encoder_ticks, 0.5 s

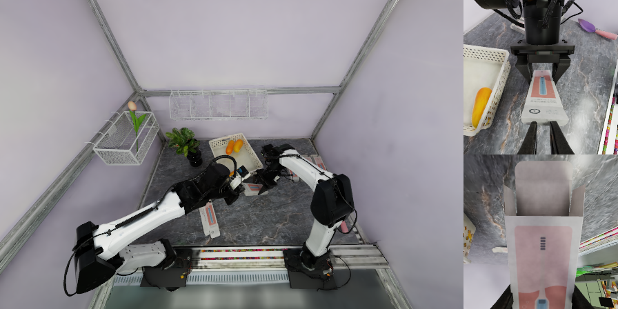R joints 22 109 91 -79 -32 80, 274 -97 136, -30 47 -83, -87 -50 3, 48. L joints -51 75 63 -27 6 5, 228 -12 234, 38 -68 -63, -87 -50 2, 11. Camera -47 22 791, 64 1 -77, 1 -100 0
2303,3293,3082,1147,1681,2957,48,1467,2897,2763,1741,2121,2110,11

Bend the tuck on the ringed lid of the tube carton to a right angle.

2302,3294,3083,1149,1682,2957,37,1458,2912,2829,1744,2117,2109,20
